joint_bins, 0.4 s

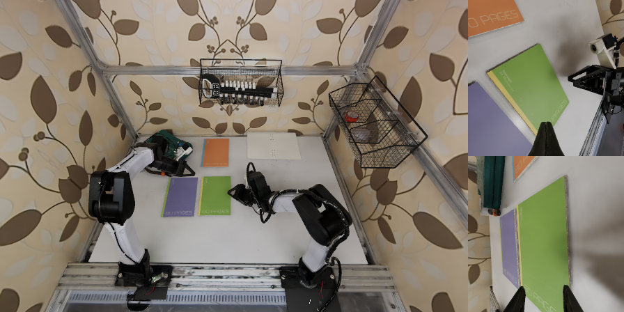R joints 33 100 41 19 -21 56, 320 -24 53, 40 69 -60, -4 -64 -77, 36. L joints -4 109 84 -56 49 17, 376 156 135, 6 -76 -65, -45 -60 66, 0. Camera -142 -38 884, 64 1 -77, 1 -100 -1

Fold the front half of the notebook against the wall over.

128 127 129 125 127 128 99 128 128 128 128 128 128 0
